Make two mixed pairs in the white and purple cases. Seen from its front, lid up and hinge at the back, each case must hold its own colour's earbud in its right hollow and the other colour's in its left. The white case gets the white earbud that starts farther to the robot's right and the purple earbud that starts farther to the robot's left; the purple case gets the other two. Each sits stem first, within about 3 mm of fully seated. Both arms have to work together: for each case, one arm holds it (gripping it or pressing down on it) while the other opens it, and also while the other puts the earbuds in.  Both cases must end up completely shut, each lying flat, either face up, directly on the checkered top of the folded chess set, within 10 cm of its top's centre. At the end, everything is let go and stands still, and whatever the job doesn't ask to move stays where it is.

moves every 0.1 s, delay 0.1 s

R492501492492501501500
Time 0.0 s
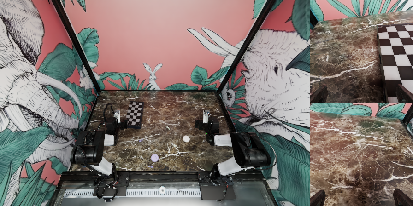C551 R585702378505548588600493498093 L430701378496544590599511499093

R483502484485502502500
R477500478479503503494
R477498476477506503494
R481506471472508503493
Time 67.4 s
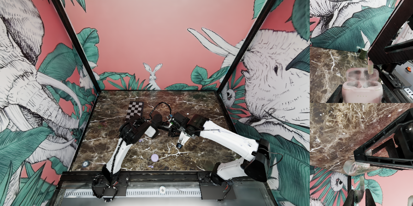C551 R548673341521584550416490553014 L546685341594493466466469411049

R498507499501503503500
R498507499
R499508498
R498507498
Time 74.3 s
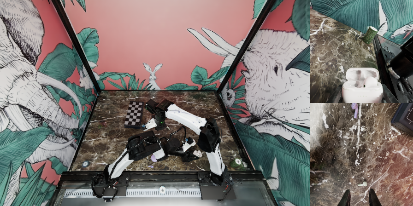C551 R499688349488599508464489593026 L565705312598520491501456410049

R455521488492508515500 L499503499
R464520489493506511500 L500502499
R466524488493506511500
R465525488492507512500
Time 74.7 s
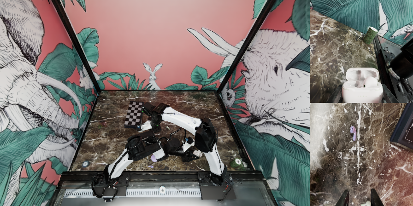C551 R490693346479598502470491595029 L564705312598520491501455410049

R462526486492507513500
R466522488493506511500
R469518489494506510500
R472514491495505510500
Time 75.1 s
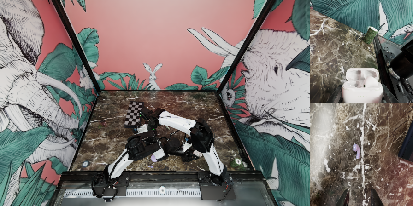C551 R483701343472596497475495597029 L564705312598520491501455410049

R474514492495505509500
R477514492495504508500
R479512492495504507500
R482510493496503506500
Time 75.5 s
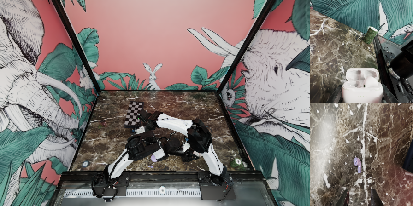C551 R478705341467594495479497598029 L564705312598520491501455410049

R484508494496503506500
R485508494497502506500
R486509493496502505500
R485509493496502505500
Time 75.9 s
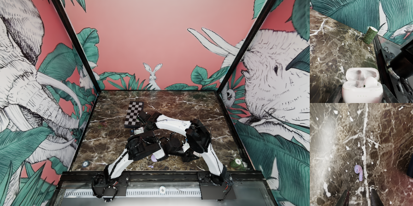C551 R476707340464593494481499598029 L565705312598520491501455410049

R487507494497502504500
R489505495498502504500
R491503496498501503500
R492502496498501503500
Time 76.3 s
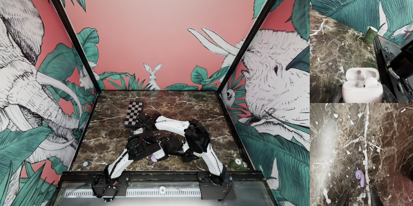C551 R474709339462592493482500598029 L565705312598520491501455410049

R492501497498501503500
R492501497498501503500
R493502497
R495502498
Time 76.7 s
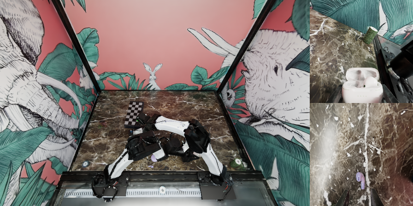C551 R473709339461592493483500598029 L565705312598520491501455410049

R498501499
hold
hold
hold
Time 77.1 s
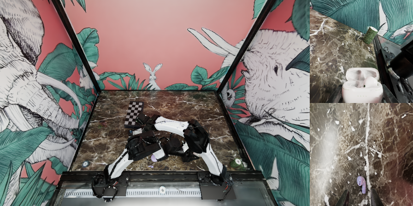C551 R472709338459591492483501599029 L565705312598520491501455410049

hold
R498507500
R495511500
R494515500
R494514500
R495510500
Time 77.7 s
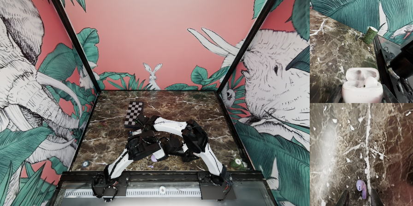C551 R471712338460591491483502599029 L565705312598520491501455410049

R496508501
R497508501
R498510500
R498511500
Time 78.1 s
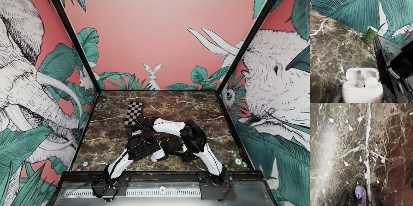C551 R470715338459591492483502599029 L565705312598520491501455410049

R498508500
R498505500
R499503500
R500503500
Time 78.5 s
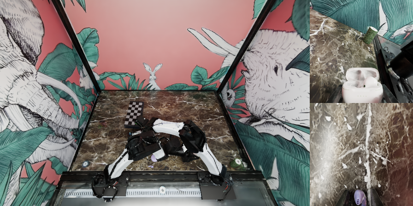C551 R470717338459591492483501599029 L565705312598520491501455410049

R500502499
R501503499
R501503499
R501502500
R501502499
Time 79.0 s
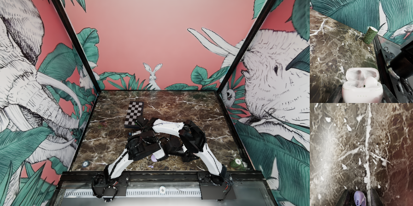C551 R469717338459591492483501599029 L565705312598520491501455410049

R501502500
R501502499
R501502500
R501502500
R501502500
R501502500
R501502500
R501502500
R501502500
R501502500
R501502500
R502502500
R502502500
R502502500
R502501500
R502499500
R501499500500501499481
R501499500501501500481
R501499499500501500489
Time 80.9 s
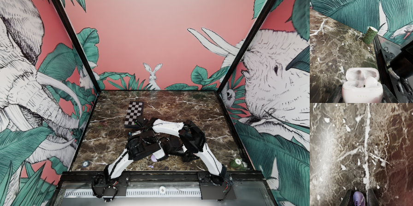C551 R469717338459591493483500599021 L565705312598520491501455410049

R502499499
R502499498
R502499498
R502488498500500499506
R503476498
R504470499500496500500
R505464501500493501500
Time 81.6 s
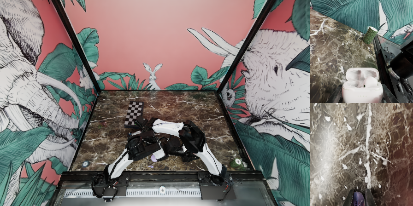C551 R469717338460591492484501599015 L565705312598520491501455410049

R505464504502486504500
R506465506502479507500
R509470505502474508500
R511472506501472508500
